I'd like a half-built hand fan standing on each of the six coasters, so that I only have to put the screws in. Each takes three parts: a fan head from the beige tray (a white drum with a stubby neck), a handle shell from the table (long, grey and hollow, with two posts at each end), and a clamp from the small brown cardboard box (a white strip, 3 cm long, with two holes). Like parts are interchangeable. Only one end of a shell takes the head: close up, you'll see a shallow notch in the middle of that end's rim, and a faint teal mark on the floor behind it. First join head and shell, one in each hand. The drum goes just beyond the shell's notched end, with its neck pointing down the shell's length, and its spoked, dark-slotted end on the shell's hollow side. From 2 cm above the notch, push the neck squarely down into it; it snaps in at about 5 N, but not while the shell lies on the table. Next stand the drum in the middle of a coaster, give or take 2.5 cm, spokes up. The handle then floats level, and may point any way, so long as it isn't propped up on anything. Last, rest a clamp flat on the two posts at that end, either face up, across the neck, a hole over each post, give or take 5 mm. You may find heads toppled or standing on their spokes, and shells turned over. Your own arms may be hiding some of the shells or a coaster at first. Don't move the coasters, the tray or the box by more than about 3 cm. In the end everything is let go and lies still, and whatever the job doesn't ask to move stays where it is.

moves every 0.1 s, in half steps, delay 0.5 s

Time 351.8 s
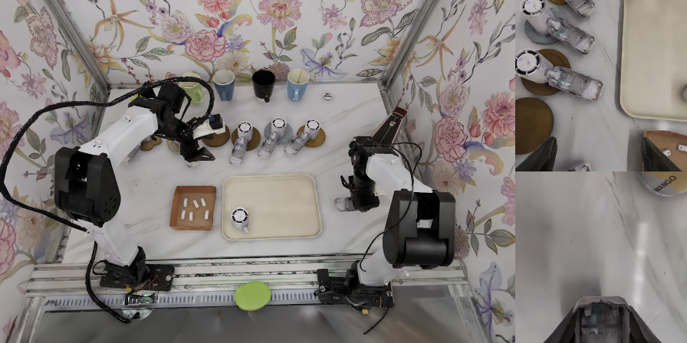C560 R578710345527596494507492401043 L464686380559580510514503401071

R485486524512456505490 L525514456512474492500
R485486526514456505490 L524512457514474491500
R483486525514456505490 L520514456512474486500
R483486525514456505490 L517514456512472484500
R483486528514456505490 L513516458512472481500
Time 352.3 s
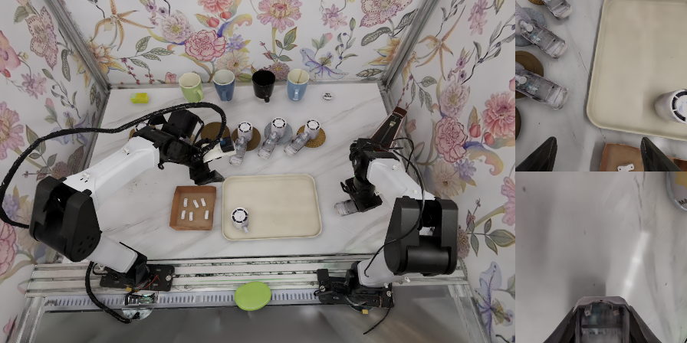C560 R577710345525597499530491405043 L471687363557581516520506402071

R484492531514456502490 L512518460510470477500
R484494531514456502490 L509516468508470473500
R484494531516460503490 L508512475507472474500
R485492532516466503490 L509504487507474477500
R485500532517474505490 L510498498507476477500
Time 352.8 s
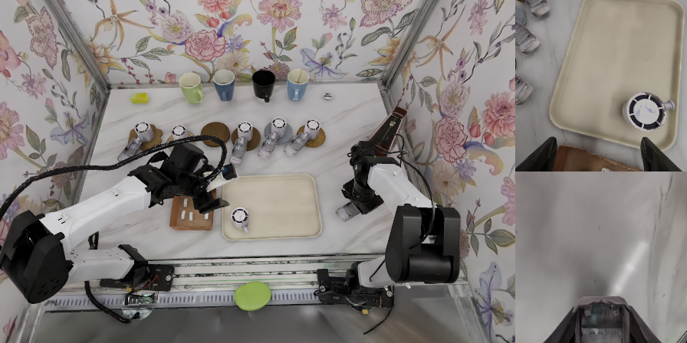C560 R577711345524597505551491414043 L473692345559577523528508404071

R485508532517480505490 L509498505506478478500
R485512529516486506490 L506498508506480481500
R486510531516488506490 L508496509506484484500
R487506533516490506490 L508492509505486486500
R488508532514492505490 L506494511505486486500
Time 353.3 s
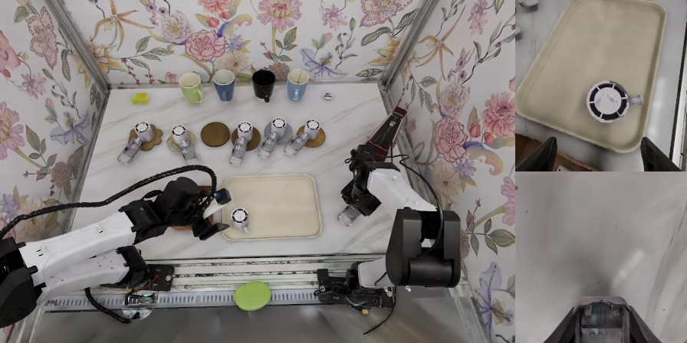C560 R576713345524597509567490426043 L473698332565570529537505407071

R488510529513492503490 L506494508503488487500
R489512528512492505490 L505498507505488488500
R488506526512492505490 L506494511506490490500
R488500529512494505490 L507492514505490491500
R488494529513494506490 L508490518507490492500
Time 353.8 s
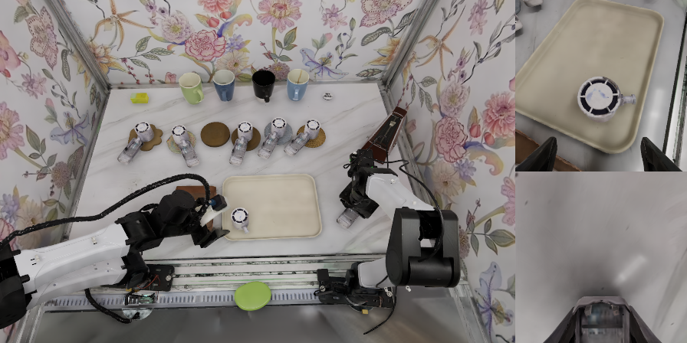C560 R576716345523597512571492430042 L473700329568566533542502409071

R488494529512494505490 L508488518507492492500
R488494529512494505490 L508490518505492494500
R488494529513494506490 L505490518505492494500
R488494529513494506490 L505492515504492495500
R488494529513494506490 L504494511503494497500
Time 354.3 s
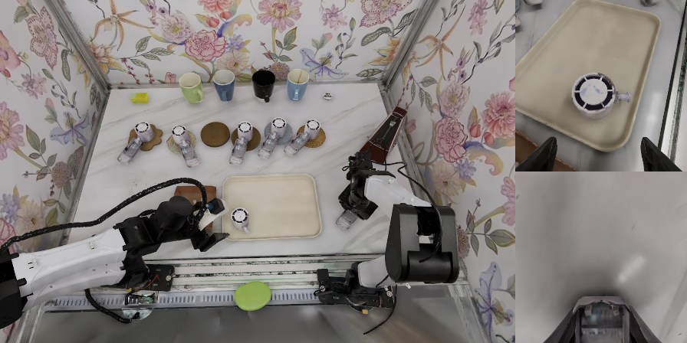C560 R576719345523597512572492431042 L472701327569564534544500410071

R489494528512494505490 L502498507
R488494529513496506490
R488494529513496506490
R488494529513496506490
R488494529513496506490
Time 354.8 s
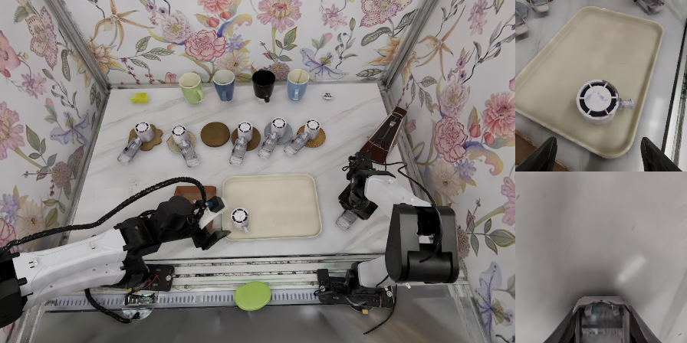C560 R576719345523597512572491431042 L473700329570561537546500411071

R488496529513496506528
R488498529513496506528
R489498528513496506526
R500500500500500500500
hold
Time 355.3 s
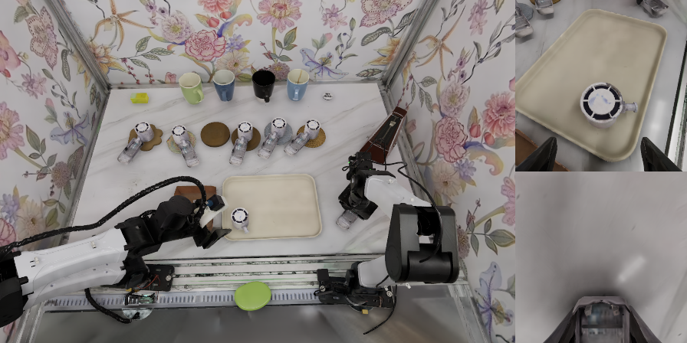C560 R576719345523597512572491431042 L473700330570560538548501412071

hold
R499498502
hold
R497474503
R495450503
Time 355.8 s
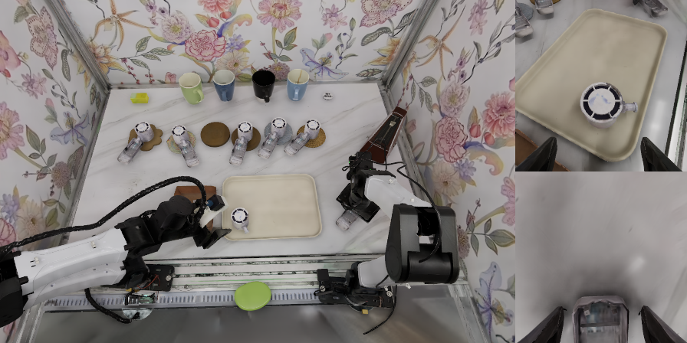C560 R576719345524596512572491431069 L473700330570561538548501412071

R493440502508498488500
R492434512520498477500
R494450519532496467500
R497472519537496461500
R502488515541500459500
R503488524548500460500
R502476537559502464500
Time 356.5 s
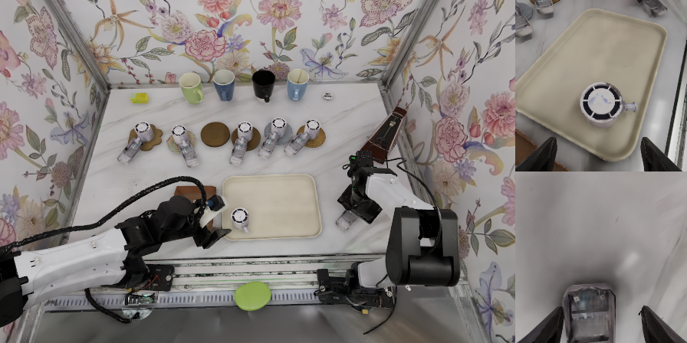C560 R576716342526596508571486431069 L473700330570561538547501412071

R500468543566502467500
R497464540570502471500
R494460537571502474500
R494456534570502481500
R492452533566504486500
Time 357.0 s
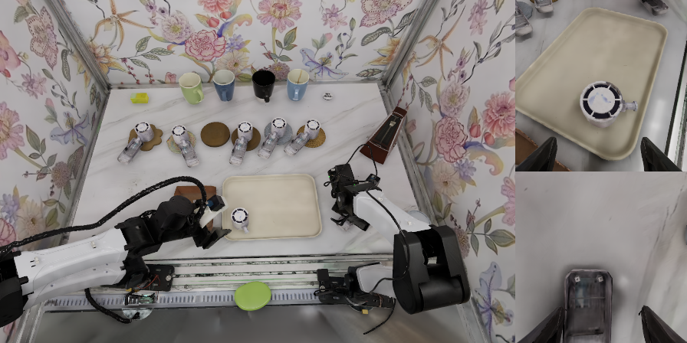C560 R575715339547585523572478434069 L473700330570561538547501412071

R492454533553504494500
R492460533541504499500
R492466530530504502500
R490472526524502503500
R489476522520500504500
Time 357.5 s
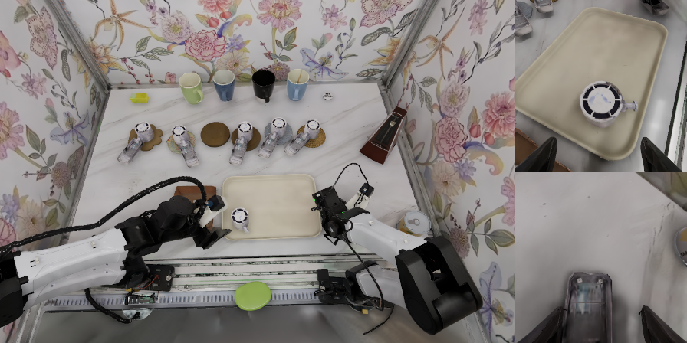C560 R576714340560565546571484431069 L473700330570561538547501412071

R489478522517500505500
R490482518514500505500
R492488512510500504500
R493492508506500502500
R496494505
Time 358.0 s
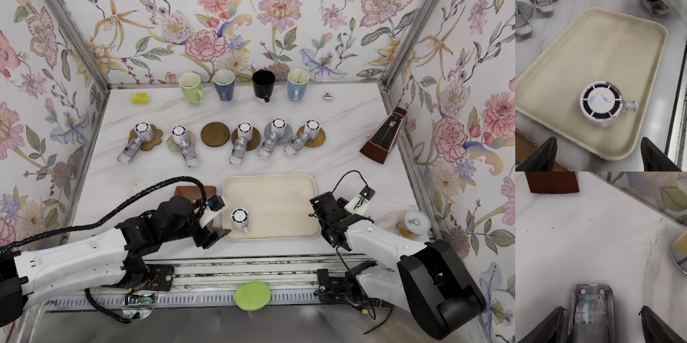C560 R576711342563556553569491428069 L473700330570561538547501412071

R499496502
hold
hold
hold
hold
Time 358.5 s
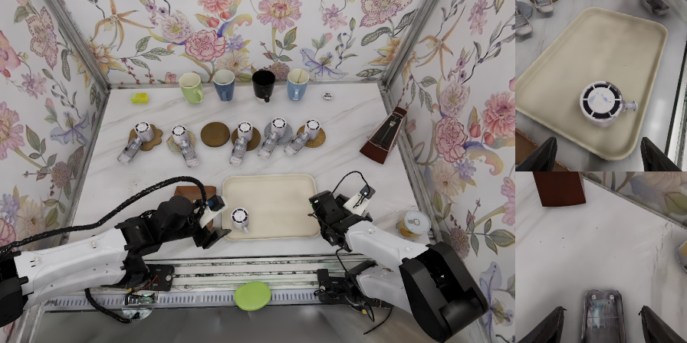C560 R575709344562553557569497428069 L473700330570561538547501412071

hold
hold
hold
hold
hold
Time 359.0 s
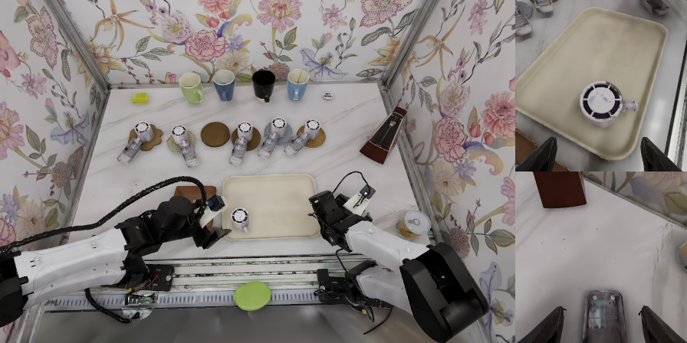C560 R575709344562553557569498428069 L473700330570561538547501412071

hold
R506516508 L522508509
R512528513497498500500 L539516516
R512532513 L542512519
R510538506497496500500 L543502524505498494500
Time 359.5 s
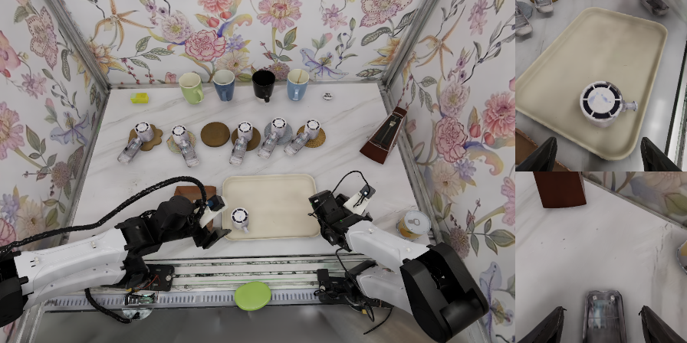C560 R575709344562553557569497428069 L473700330570561538547501412071

R503536505497494503500 L543482527510496485500
R502536504497494503500 L544480528510498485500
R502532504497494503500 L537486525506498487500
R500530503497494503500 L531484522506498487500
R500526500497496503500 L528484519505498488500
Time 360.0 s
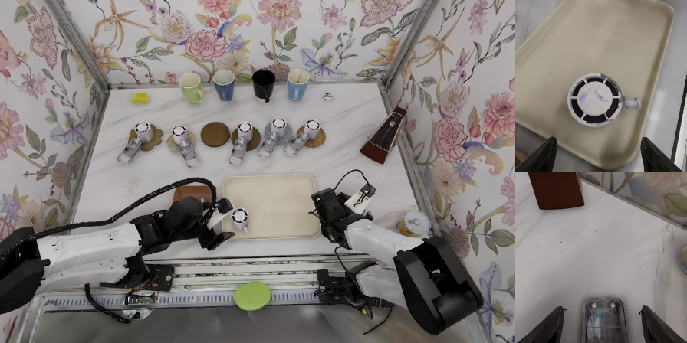C560 R577710346564552556568497427069 L476707330566567534546500411071

R498526499496496505500 L527488518504498490500
R498526496496496505500 L525490517505498491500
R501528493496496505500 L524492515504498493500
R501526490495496503500 L519490512504498493500
R502524491495498503500 L516486512502498491500
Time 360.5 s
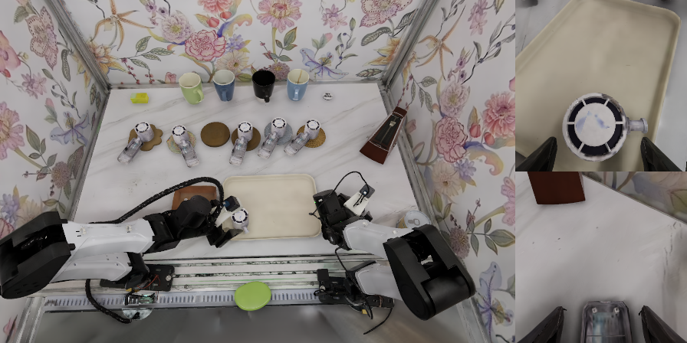C560 R577714347563552557569496427069 L481708333567564536546502411071

R501520493 L513484509502498491500
R501520493495498503500 L510486506501498493500
R501518493 L508488507502498494500
R501516493 L508490507
R499516492 L506492505
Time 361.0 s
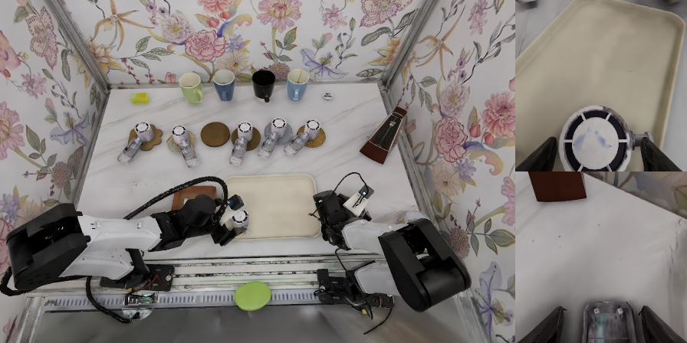C560 R577715347563552558569497428069 L484709334568564537546502411071

R500512494 L505494504
R500506497 L503496503
hold
hold
hold
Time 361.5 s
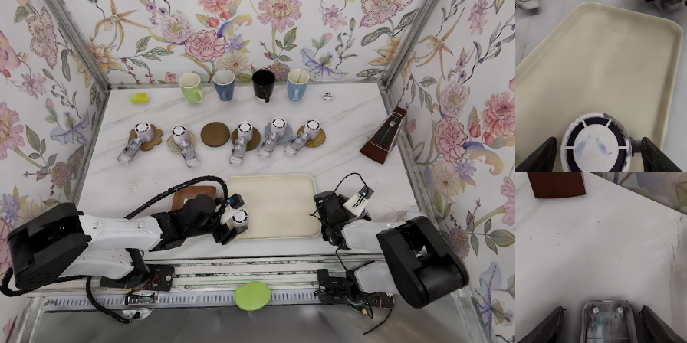C560 R577717347562553557569497428069 L485708335569562538547501412071

hold
hold
hold
hold
hold
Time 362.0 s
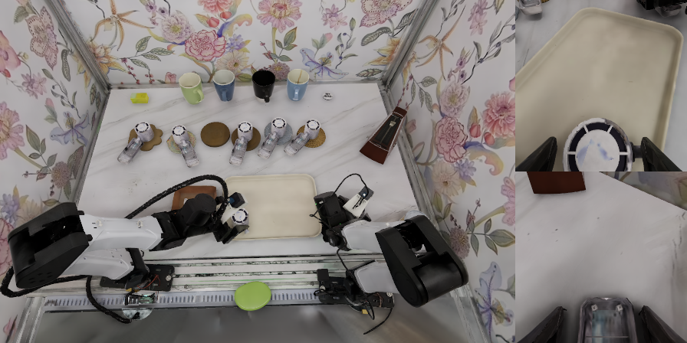C560 R577718347562554557570497428069 L485707335570560538547501412071

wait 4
R500502497498500499460 L498502499499500502460
R500502497498500499460 L498502499499500502460
R501500498498500499460 L498502499499500502460
R501502498498500499460 L498502499500500500460
R500502497498500499460 L498502499500500500460
R500500497498500499460 L498502499500500500460
R499478502 L500488500
R498456506 L500476500
R492428509501498498490 L498462499
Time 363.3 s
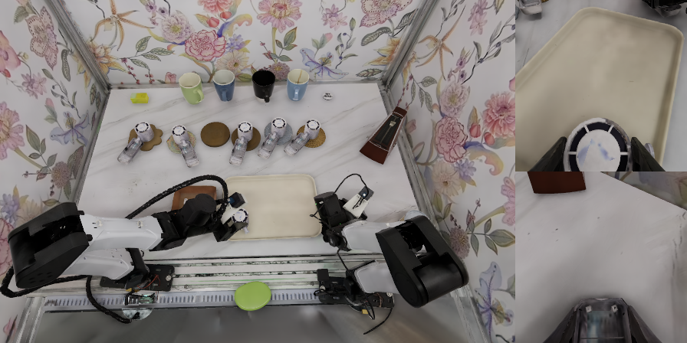C560 R577718347561554558570497428043 L485707335570561538547502412053

R486404519504496498490 L500448500
R487410515504496498490 L502450501
R464414514498484487490 L496442502
R441416512494474476490 L487438502500500497490
R425420516497468470490 L483438517499500489490
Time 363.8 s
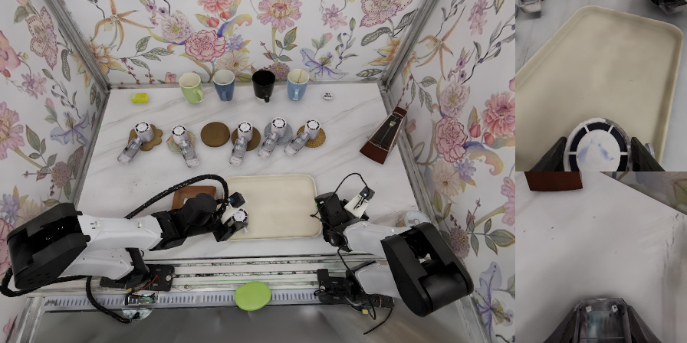C560 R578716345562555556570494429043 L485707335569562538547501412053

R426420520504470469490 L482444532502502480490
R450440515507482474490 L485468529502504483490
R450442515508482475490 L492474527504510480490
R440434517511480475490 L498470527510514474490
R439434518513482479490 L498472527511512475490
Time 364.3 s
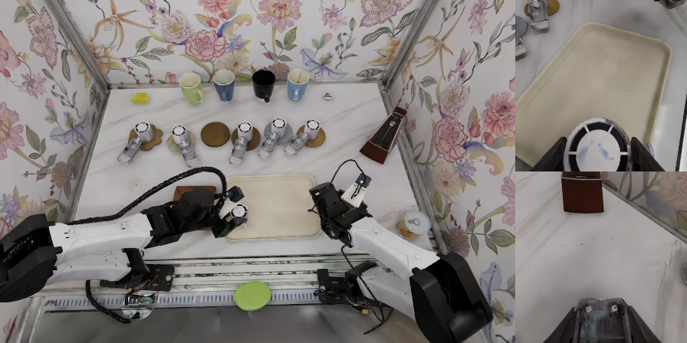C560 R569701348557554562578490438043 L485696336570560539548501412053

R433430519513482479490 L499468526514514475490
R434430514514482478490 L501460523517516475490
R433430513513480479490 L500454524520516475490
R431426512513480479490 L497448524521516476490
R430424510511482478490 L496446520520518477490
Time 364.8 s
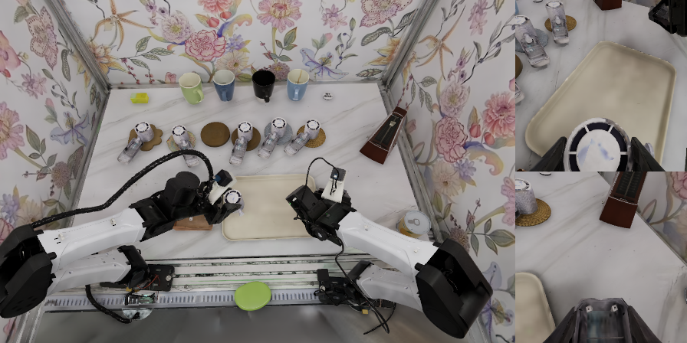C560 R556694349551548571586476455043 L481691344574553541551495414053

R423422509510482477490 L493442520521518479490
R420424509510480477490 L493436520524518479490
R423428509510480477490 L496426520527520478490
R423432509510480477490 L497418521528520477490
R419434511511478475490 L496414520530518478490
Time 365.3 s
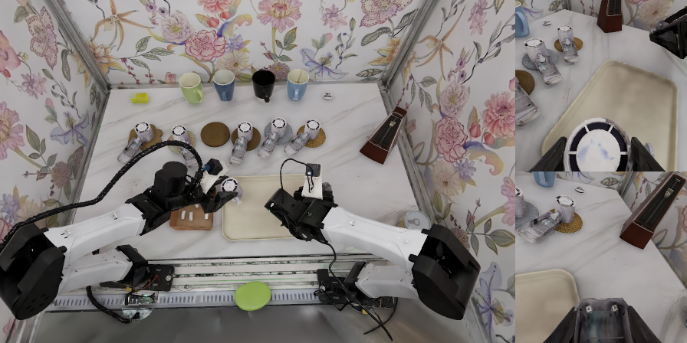C560 R542686350544542579589464470043 L479686351581542541548493412053

R413438511511478475490 L494418519531518480490
R414442510511478478490 L492424515530518481490
R411442510513476479490 L494428513530516481490
R408444507514476478490 L495430512531516480490
R407444509514476481490 L498432509531516480490
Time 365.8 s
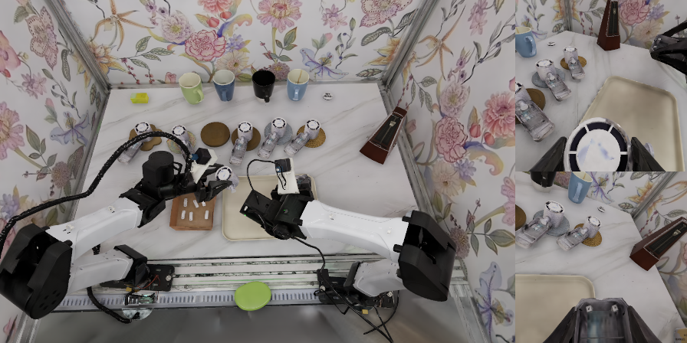C560 R526677350536538585586451485043 L475679356587531540543494410053

R400444508517476483490 L498432509530514478490
R400444505517476483490 L500430506530514478490
R407446503518480486490 L500432503528512480490
R419448504518484492490 L503432500530514475490
R435452501518488495490 L504432495531514474490
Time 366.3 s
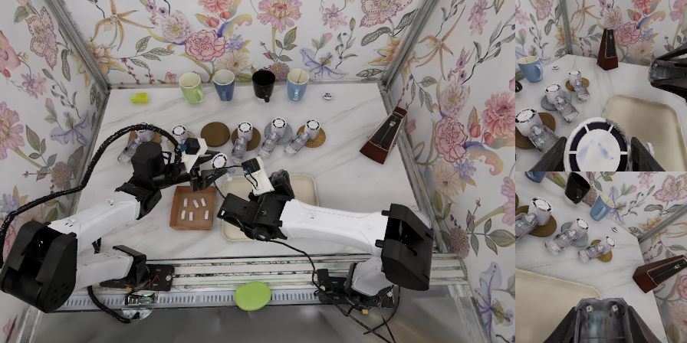C560 R510671350527533590578437500043 L473670361591518538538499408053

R455458503516494500490 L508434485531514471490
R468460504516498506490 L510434477531514471490
R476464506515502510490 L514442469527512478490
R482466505514502512490 L516458466519510485490
R482468505514502512490 L518470468514506491490
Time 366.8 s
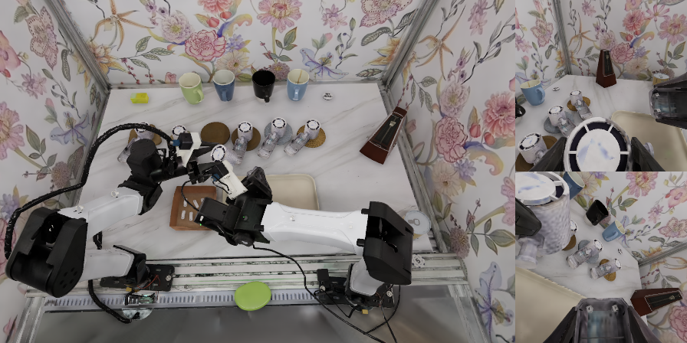C560 R495667350516528594567426511043 L474663363594504534534505406053

R482468505512504513490 L514480475509504492490
R483472504511504512490 L508486485507500495490
R489482501508502509490 L505486488505496497490
R498494499503502505490 L506488490505496497490
R503496500 L508490488
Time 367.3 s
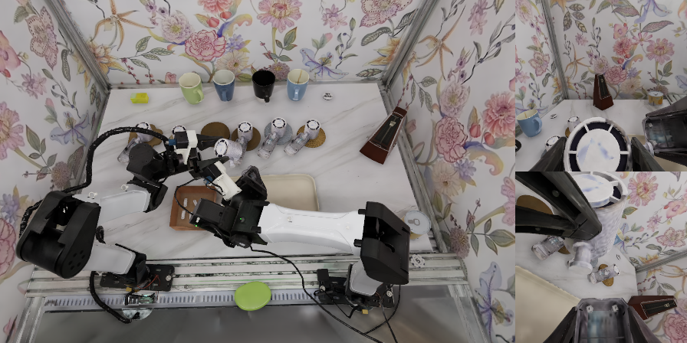C560 R492666350515526595563423511043 L477655361596488526528512405053

L504494493
L498496496503494500490
L496496499503494500490
L494496498
L494496498506496500490
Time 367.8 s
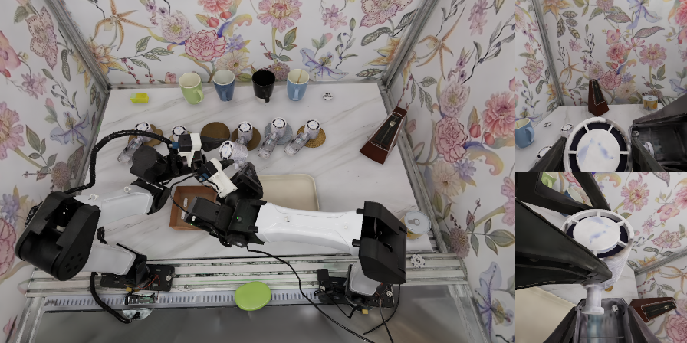C560 R490662350514522596567426507043 L480653358596485523525514404053

L495496496506496500490
L495498496
L497500497
hold
hold
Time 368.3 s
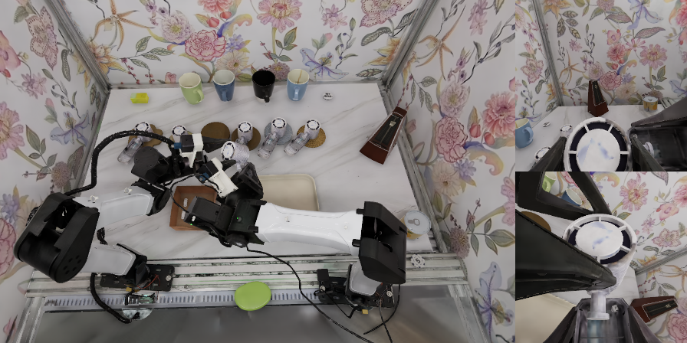C560 R490662350515522596568427506043 L481653358596485524526513404053

hold
hold
L498494499500498497490
L497490500500494497490
L500494503501494496490
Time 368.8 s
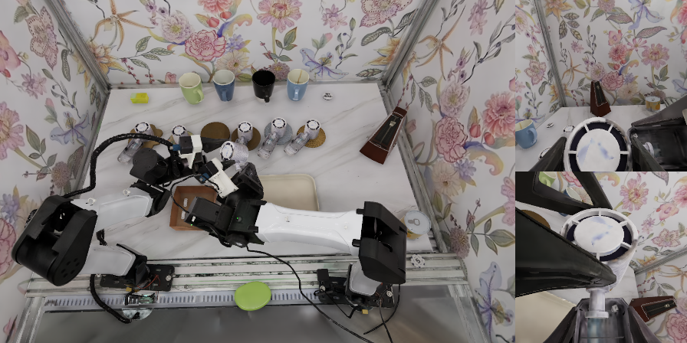C560 R490662350515522596567426507043 L481652357595485526528515405053

L506500505
L509510508
L512514511
L512516511
L512514511
R493492499503498505490 L513522509497500503490
R489482498506498508490 L513536509492502506490
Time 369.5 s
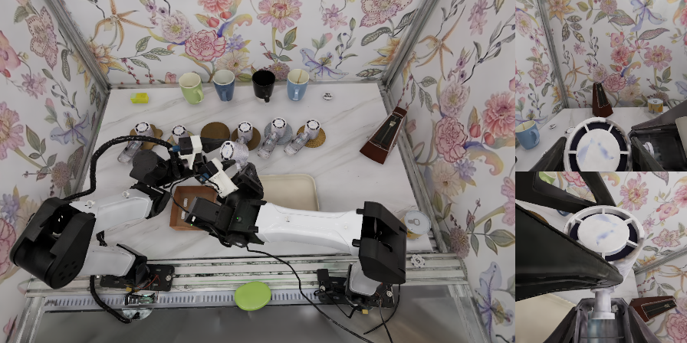C560 R490662350515522596567426507043 L481651357595483527530515406053

R480464493511498518490 L515562510481502513490
R470446489515496529490 L516590512472500520490
R462426483519496538490 L516618512462500528490
R453406478524496548490 L516648512453498536490
R453408478524496548490 L516644509454500534490
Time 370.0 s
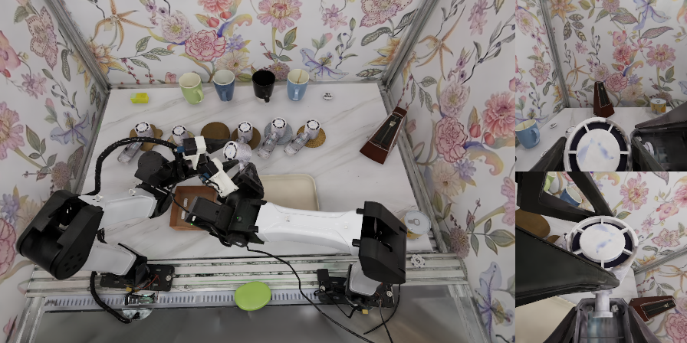C560 R490662350515522596567426507043 L483653358594483529531515406053

R453406478524496548490 L516644509454500534490
R456404477526496547490 L515650508453502536490
R456404477526496547490 L513648506453502536490
R456404477526496547490 L513646506454502537490
R456404477526496547490 L513644506456502535490
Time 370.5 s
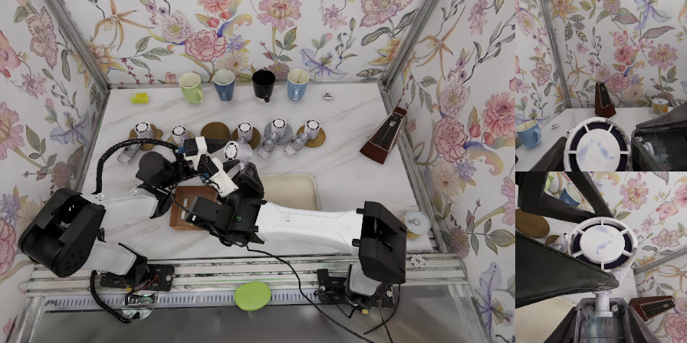C560 R490662351515522596567426507042 L483654359594482530533516407053

R456404477526496547490 L513648506453502536490
R456404477526496547490 L513648506453502536490
R456404477526496547490 L513646506456502535490
R456404477524496548490 L513646506454502537490
R456404477524496548490 L513646506456502535490
R456404477526496547490 L513644506456502535490
R456404477526496547490 L513646506453502536490
R455398476527496551490 L512652505454502537490
R455400476527496551490 L512652505453502538490
R455400476527496551490 L513654506453502538490
R455400476527496551490 L513652503453502538490
R455400476527496551490 L513654506453502538490
R455400476527496551490 L513652506453502538490
R455400476527496551490 L513654506453502538490
R455400476527496551490 L514652505453502538490
R455400476527496551490 L513652506453502538490
R455400476527496551490 L513652506453502538490
R455400476527496551490 L513654506453502538490
R455400476527496551490 L513654506453502538490
R455400476527496551490 L514652505453502538490
R455400476527496551490 L513652503454502537490
R500500500500500500490 L500500500500500500490
hold
R497498497 L502508501
R497496497 L502512504
R497496497502500501522 L503512503
R497496497502500501522 L503512503
R497496497502500501521 L503512503
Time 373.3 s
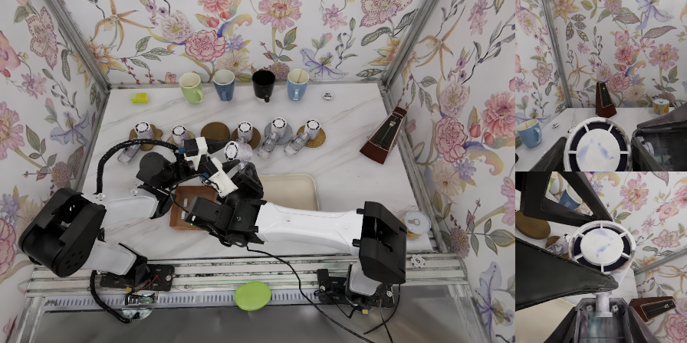C560 R490662350515522596567426507042 L483654359594482530533515407053

L500508503
hold
hold
hold
R496500478498500499500
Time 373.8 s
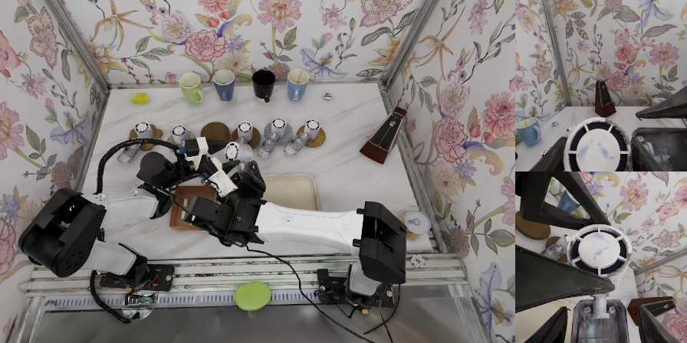C560 R490662350515522596567426507063 L483655359594483531533514407053

R490500454
R493490432490498499500
R508490424483498493500
R528496453471490491500 L502506513500500506490
R537504479461484487500 L503514527499498510490
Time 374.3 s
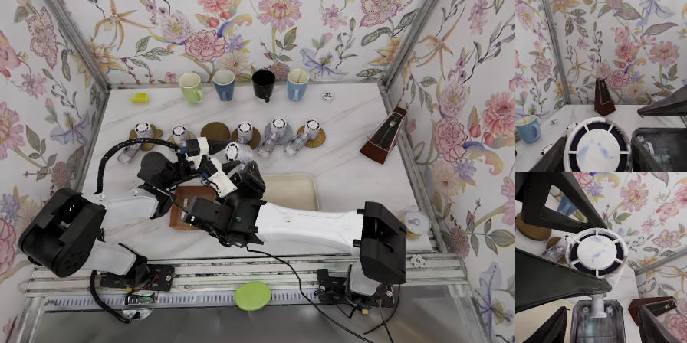C560 R489661350514522596568427507063 L483655359594484531533514407053

R527510500460472488500 L503526548498496517490
R509504511460462491500 L502532568497494524490
R479516511464454492500 L498540578496494529490
R452528509470450492500 L494548580494496532490
R445536505475456492500 L494546561493500529490
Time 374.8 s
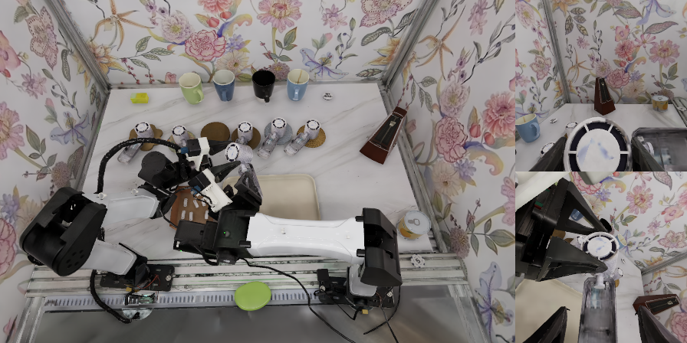C560 R486656338507529595570430516063 L484657359594486531533513406053

R436544503477454490500 L490552557491502529490
R429546505477454493500 L484554558489504530490
R435544504480460496500 L484546552490504526490
R428558503476460494500 L478550552488506526490
R421574502471458493500 L473552548485508526490
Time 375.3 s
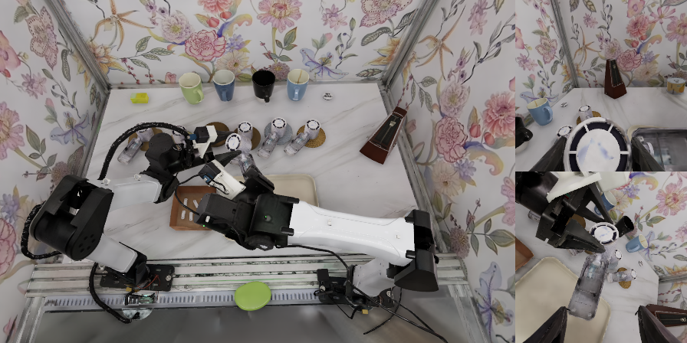C560 R488654340491547588563435541063 L483663373593500536536516408053

R425576503474462493500 L476546543486508522490
R422574501471464496500 L470546543484510521490
R419570498472464499500 L469546539483512522490
R421566499472466502500 L470540540483514520490
R421570499470466503500 L467538543480514520490
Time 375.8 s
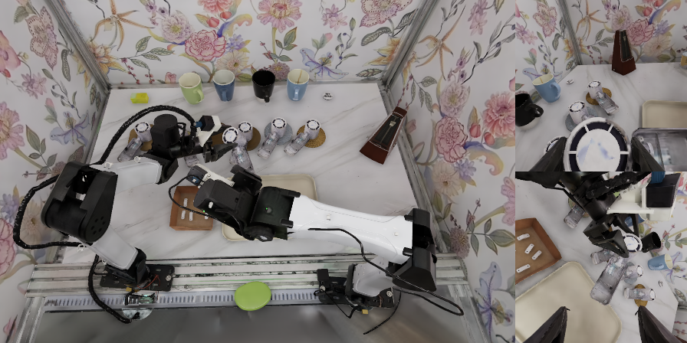C560 R479659340475557578550439561063 L479673385592517537534516407053

R420574497469464505500 L467538540477516520490
R425564498471466506500 L474536533477516517490
R426570496469466508500 L474536536476516519490
R425572495468464509500 L477538536473518519490
R433562494471466509500 L484532531476518516490
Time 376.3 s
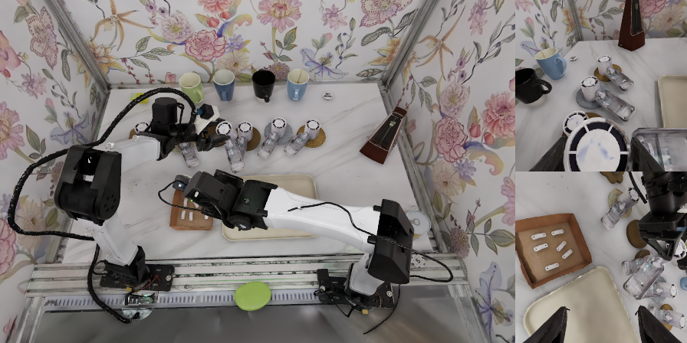C560 R469673340467571562535448578063 L473681397588533534531514406053

R434566493470464510500 L474532530474518517490
R434566490467462513500 L466536529474516520490
R440558493471466515500 L468530525477514517490
R443560492471468515500 L468546506478510516490
R448554489473468516500 L475556486477510511490
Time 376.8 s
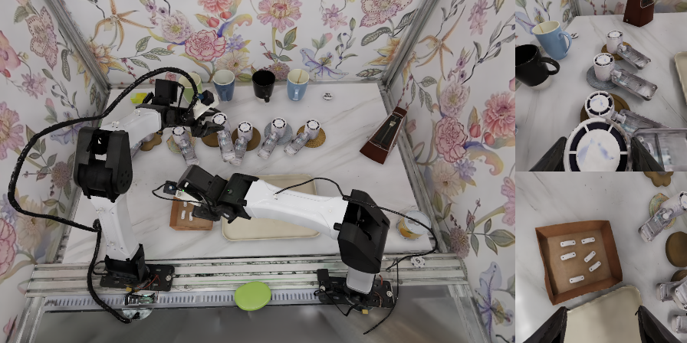C560 R458686340460581543522463590063 L468687412584547526524510403053

R450546490474470517500 L482558484479508508490
R458540493477472517500 L485548490485506505490
R464534492480476514500 L488538487487504502490
R468528494482478514500 L492524488490504499490
R471524493485480514500 L494518489491502498490
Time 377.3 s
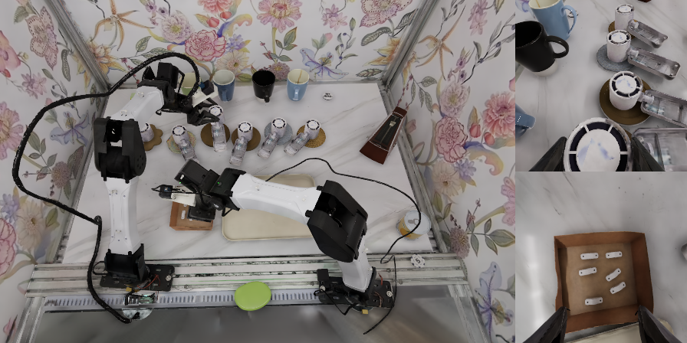C560 R451698339453585523509479597063 L463693422580557518517507402053

R476524494487482512500 L496518489493502496490
R480524496487484512500 L496520489493502496490
R479526497487484512500 L498526487490502496490
R480526498487484512500 L496528486490502496490
R483524498488486511500 L498526485490500496490
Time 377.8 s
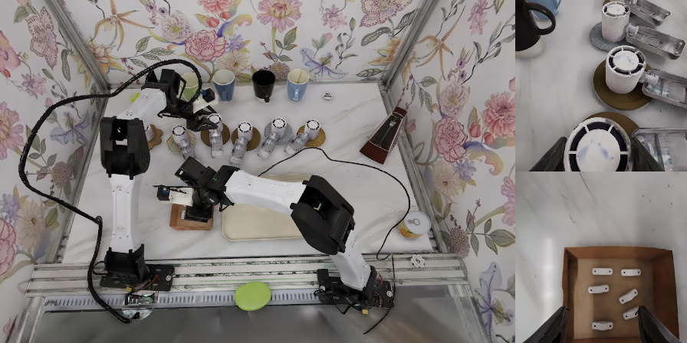C560 R446704338448585509500490600063 L461702422578562513514503401053

R486518498491488508500 L496520483490500496490
R486512498493490508500 L496514486490500496490
R487510499493490508500 L496508486490500496490
R490514496493490508500 L496508486490500496490
R493516496492492506500 L496508486490500496490
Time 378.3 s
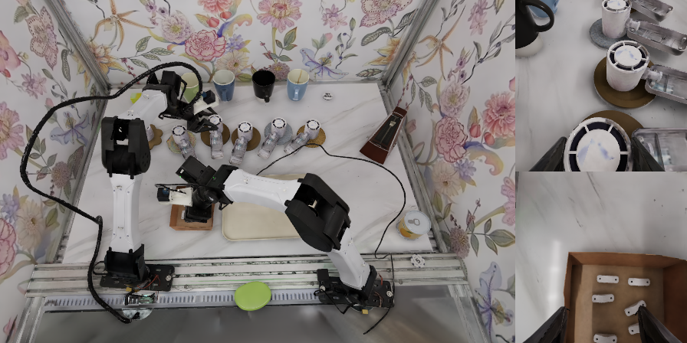C560 R444707337445583502496495600063 L461704422578562513513504401053

R494514498493494505500 L498508487490500496490
R497510497495496503500 L498508487491500498490
R497502497 L498506487491500498490
L499506489493500499490
L501506490493502499490
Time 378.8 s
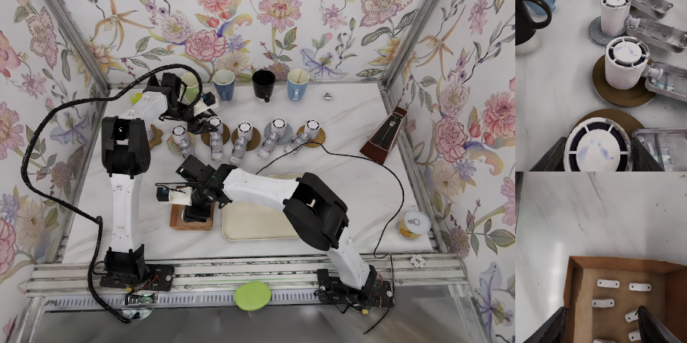C560 R443707337443582499494496600063 L461705422578561513513504401053

L502506491
L504504495
L504504498
L503504500
L503504500
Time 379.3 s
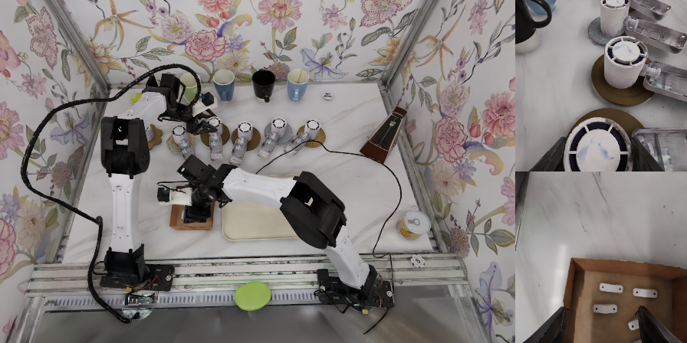C560 R442708337442581496491499600063 L460705421579560512513502401053

L501504498
L501504498
L500504500
L500504500
L500504500
